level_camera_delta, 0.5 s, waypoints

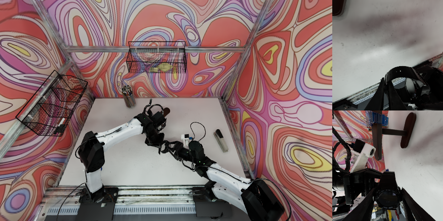R 11 752 342, -83 30 48, 26 95 -14, 53. L -40 771 357, 31 94 -12, 93 -32 -16, 6. Camera 899, 0 78 63, 100 0 0

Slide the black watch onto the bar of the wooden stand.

R500500499500500499459 L498500500500500501518
